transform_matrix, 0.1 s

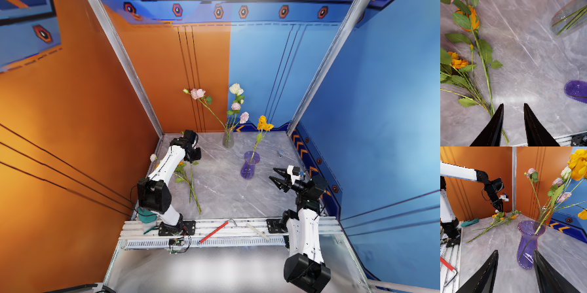R 198 -219 252, 57 82 -1, 82 -57 1, 55. L 360 203 179, 34 -16 -93, 6 -98 19, 32. Camera -133 59 878, 64 -1 -77, -2 -100 -1
right matrix: 0.003 0.820 0.572 0.198 0.016 -0.572 0.820 -0.219 1.000 0.006 -0.015 0.252; gripper: 0.055
left matrix: 0.939 0.061 0.340 0.360 0.121 -0.980 -0.159 0.203 0.323 0.191 -0.927 0.179; gripper: 0.032

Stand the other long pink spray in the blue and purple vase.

right matrix: 0.003 0.821 0.571 0.198 0.016 -0.571 0.821 -0.219 1.000 0.006 -0.015 0.252
left matrix: 0.971 0.123 0.205 0.345 0.142 -0.986 -0.083 0.228 0.192 0.110 -0.975 0.174; gripper: 0.031
